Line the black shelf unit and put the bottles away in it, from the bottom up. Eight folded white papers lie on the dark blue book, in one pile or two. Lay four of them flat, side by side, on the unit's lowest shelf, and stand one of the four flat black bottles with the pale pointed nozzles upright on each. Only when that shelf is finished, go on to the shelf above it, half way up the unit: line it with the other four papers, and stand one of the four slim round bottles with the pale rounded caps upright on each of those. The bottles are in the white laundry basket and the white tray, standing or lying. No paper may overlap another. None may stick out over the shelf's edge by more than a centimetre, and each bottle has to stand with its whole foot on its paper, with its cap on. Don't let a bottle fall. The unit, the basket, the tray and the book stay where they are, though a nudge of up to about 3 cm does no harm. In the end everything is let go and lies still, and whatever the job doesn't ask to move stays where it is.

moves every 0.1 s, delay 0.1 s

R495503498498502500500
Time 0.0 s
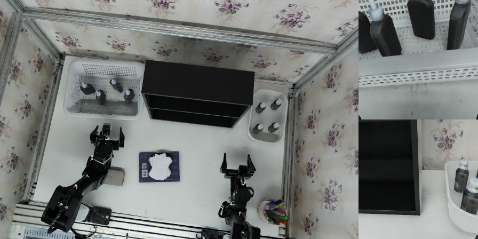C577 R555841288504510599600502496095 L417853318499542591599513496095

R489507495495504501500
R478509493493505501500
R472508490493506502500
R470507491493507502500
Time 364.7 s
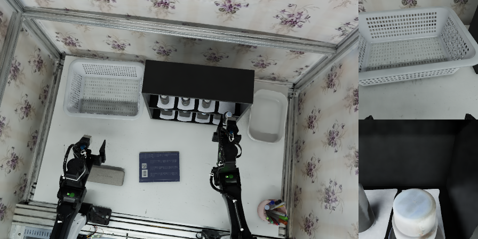C577 R540804322509521597600500491035 L409824299517543589598500481074

R501500520
R499500516
R498499514
R498499514
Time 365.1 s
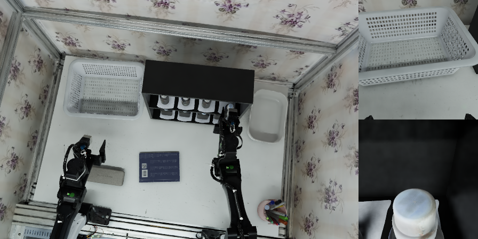C577 R542804329511521597599500489035 L409824299517543589598500481074

R498500512
R498501510
R498502508
R498504508
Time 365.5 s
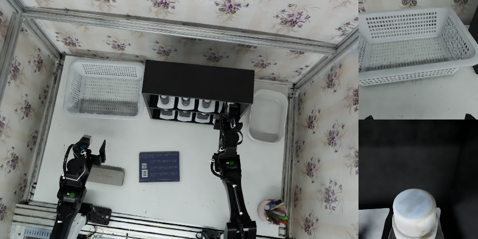C577 R542804333511521597599500489035 L409824299517543589598500481074

R497506508
R497505506
R496502504
R496499502
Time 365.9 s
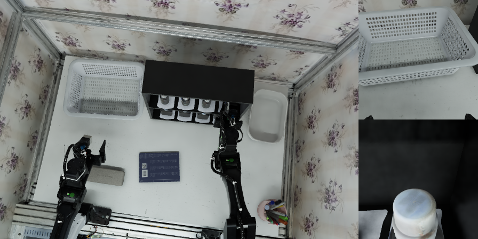C577 R543806334511521597599500489035 L409824299517543589598500481074

R497498501
R497499501
R497500501
R497500501
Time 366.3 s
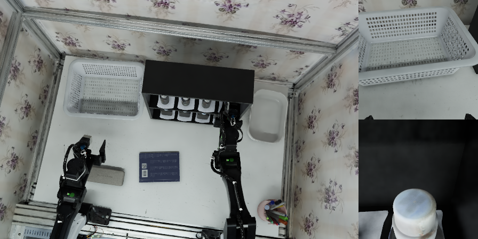C577 R542806335510521597599500490035 L409824299517543589598500481074

R498500500
hold
hold
hold
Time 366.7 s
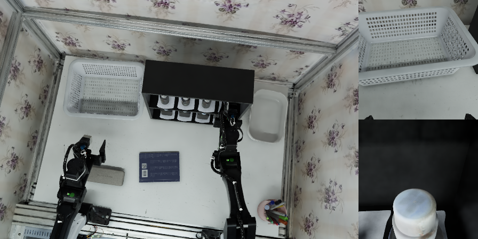C577 R542806335508521597600500492035 L409824299517543589598500481074

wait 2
R500505499
R500510499
R500509499
R500509499
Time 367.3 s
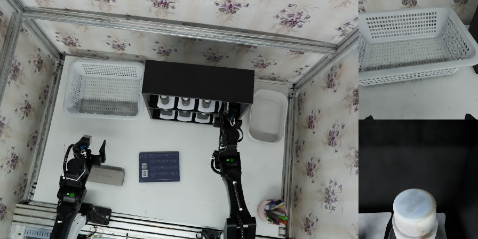C577 R542805335508519598600500492035 L409824299517543589598500481074

R500510499
R500511499
R500511499498501500532
R500511499498501500532
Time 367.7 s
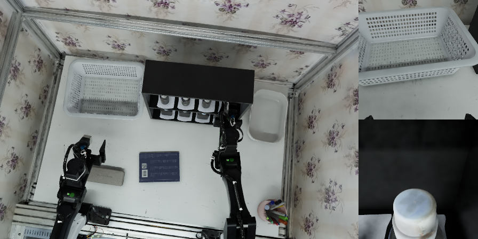C577 R542805335508519598600500492035 L409824299517543589598500481074

R500511499498501500518
R501512498497501500500
R501513498497501500500
R501510499
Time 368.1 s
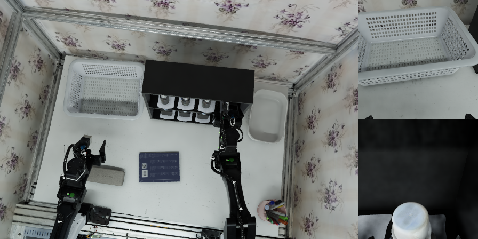C577 R542805335508518598600500492066 L409824299517543589598500481074

R501506499
hold
R500495492
R498490486501500500500
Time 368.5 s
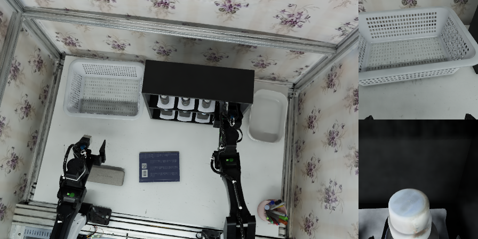C577 R542808335508520598600500492066 L409824299517543589598500481074

R497489479
R495482473
R494478467503500500500
R493480464502500500500
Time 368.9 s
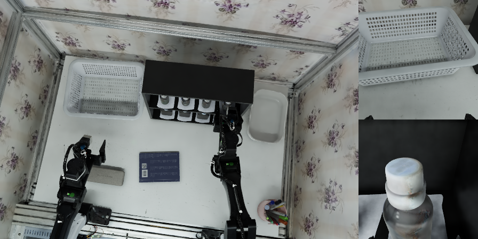C577 R542810330509522597600499491066 L409824299517543589598500481074

R493484460500500500500
R493487458498500500500
R494486458499500500510
R494485462500500501510
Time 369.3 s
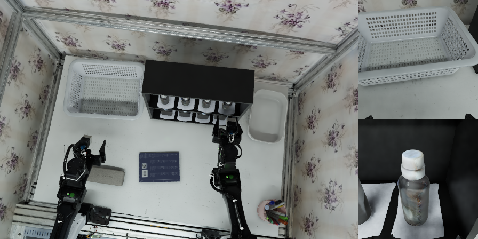C577 R540806318509522597600499491068 L409824299517543589598500481074

R496488473501500501505
R496490477500500501513
R496493480500500501513
R495493479500500501507
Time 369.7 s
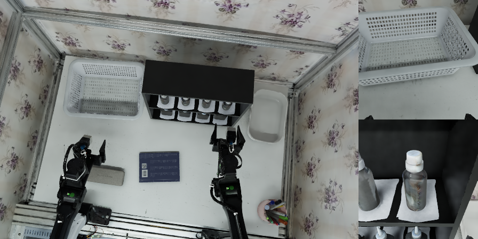C577 R540803310509521597600499492084 L409824299517543589598500481074

R496490480
R497490485
R497492486501500502507
R497494487500500502507
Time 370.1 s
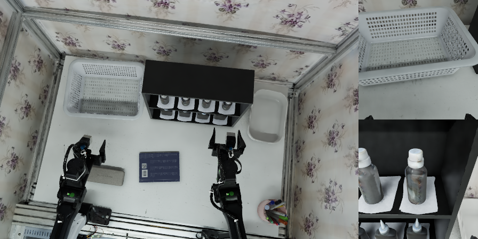C577 R539801306509520598600499492089 L409824299517543589598500481074

R496495486
R497493485
R497493486
R498494489
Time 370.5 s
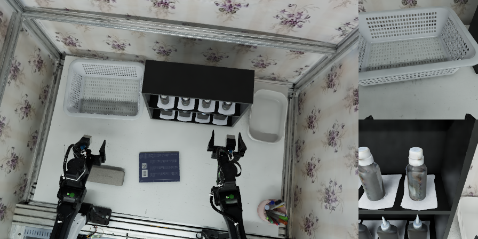C577 R539801304509521597600499492094 L409824299517543589598500481074

R498495492
R498496494
R497496494
R498496494
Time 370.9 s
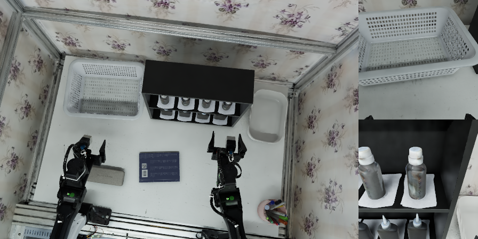C577 R539801303509521597600499491094 L409824299517543589598500481074

R498495495
R499497496
hold
hold
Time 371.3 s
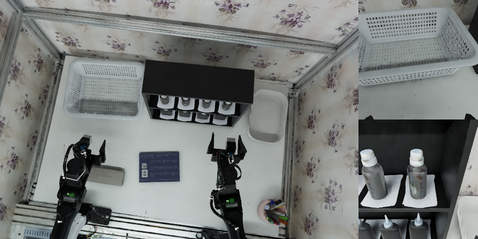C577 R538799301508520598600500492094 L409824299517543589598500481074

hold
hold
hold
hold
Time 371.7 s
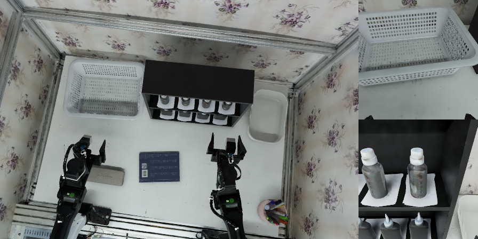C577 R538800301508521597600500491094 L409824299517543589598500481074

hold
hold
hold
hold
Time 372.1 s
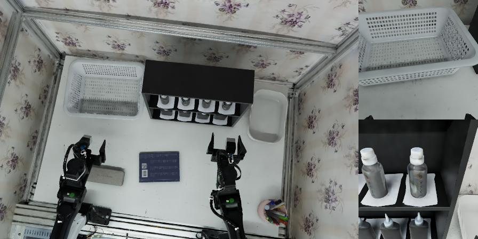C577 R538800301508521597600500491094 L409824299517543589598500481074

hold
hold
hold
hold
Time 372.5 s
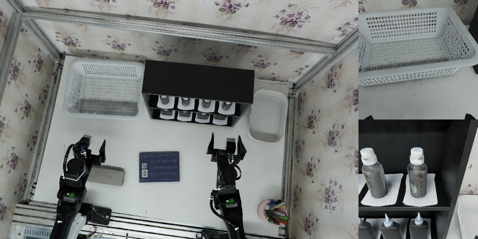C577 R538800301508521597600500491094 L409824299517543589598500481074

hold
hold
hold
hold
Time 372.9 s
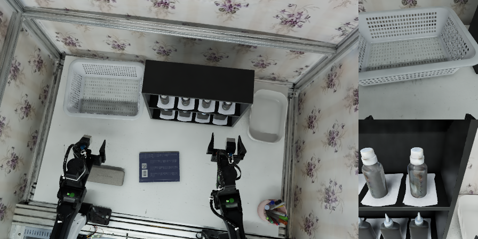C577 R538800301508521597600500491094 L409824299517543589598500481074

done
